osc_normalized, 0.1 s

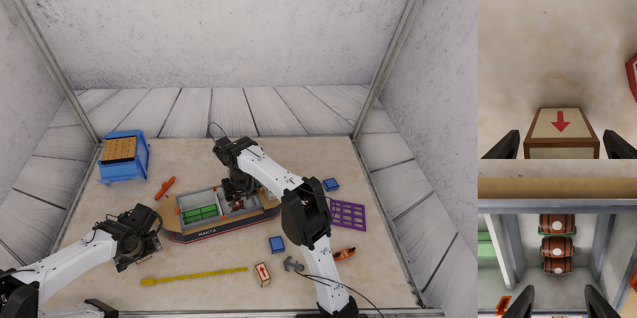R 365 -56 98, 3 0 -100, 27 -96 0, 53. L 208 255 38, 25 13 -96, 48 -88 0, 80. Camera -136 -49 865, 66 -1 -75, -2 -100 -1

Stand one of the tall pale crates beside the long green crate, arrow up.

[-0.001, 0.003, 0.007, 0.004, -0.005, 0.001, -0.16, 0.000, 0.000, 0.000, 0.000, 0.000, 0.000, -0.73]
